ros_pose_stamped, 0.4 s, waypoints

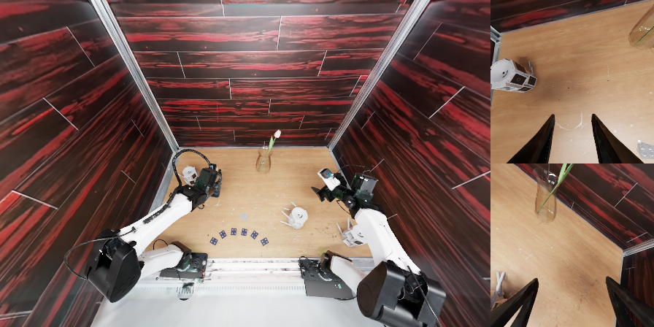R 334 -313 187, 78 33 -54, 56 -76 34, 94. L 317 213 142, 66 2 -75, -9 -99 -10, 52. Camera -58 26 795, 63 4 -78, 5 -100 -1
right_pose: {position: {x: 0.3340, y: -0.3129, z: 0.1866}, orientation: {x: 0.804, y: 0.348, z: 0.482, w: 0.001}}
right_gripper: {position: 0.0940}
left_pose: {position: {x: 0.3172, y: 0.2134, z: 0.1417}, orientation: {x: -0.934, y: 0.058, z: -0.350, w: 0.034}}
left_gripper: {position: 0.0522}

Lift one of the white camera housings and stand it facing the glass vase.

right_pose: {position: {x: 0.2973, y: -0.2867, z: 0.1921}, orientation: {x: 0.756, y: 0.527, z: 0.387, w: -0.011}}
left_pose: {position: {x: 0.2779, y: 0.1679, z: 0.1307}, orientation: {x: -0.965, y: 0.112, z: -0.235, w: 0.039}}
left_gripper: {position: 0.0518}
